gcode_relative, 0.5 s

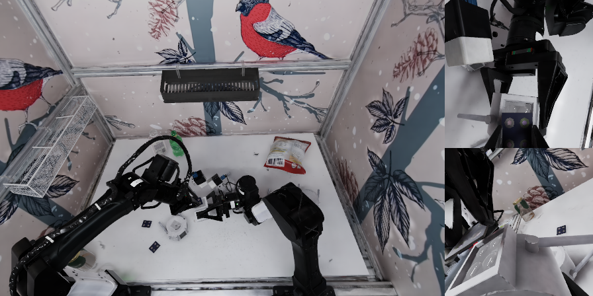R 256 34 145, -26 97 -1, 78 20 -59, 78. L 253 53 212, 18 -59 -78, -93 -36 5, 27. Camera -97 -62 895, 65 2 -76, 0 -100 -3

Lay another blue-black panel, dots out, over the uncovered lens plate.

T1 G91 G1 X0.0 Y0.0 Z0.0 A0.0 B0.0 C0.0 S65.8
T2 G91 G1 X-3.2 Y-4.8 Z-10.1 A-0.1 B0.2 C-4.1 S22.4
